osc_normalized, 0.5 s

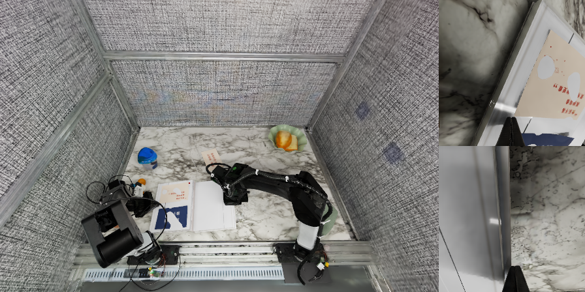R 194 -38 61, -1 -7 -100, 2 -100 7, 0. L 200 328 34, 31 -47 -82, 42 -71 57, 0. Camera -141 52 868, 64 -2 -77, -2 -100 2

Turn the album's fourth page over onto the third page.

[0.000, 0.042, -0.010, 0.000, 0.000, 0.000, 1.00, -0.006, 0.012, -0.005, 0.011, 0.000, 0.011, 1.00]
